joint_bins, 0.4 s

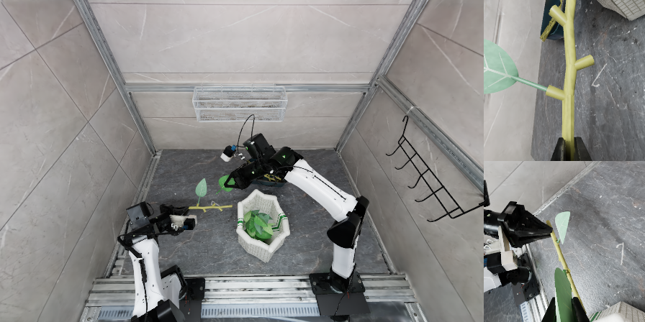R joints 46 111 120 -59 -31 7, 280 104 308, 2 77 -64, 78 -42 -47, 12. L joints 27 49 36 -40 52 113, 246 280 186, 69 -55 -48, -60 -5 -80, 8. Camera -127 77 902, 65 -3 -76, -4 -100 1

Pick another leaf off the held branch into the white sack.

128 128 129 127 128 128 0 129 128 128 127 127 128 0
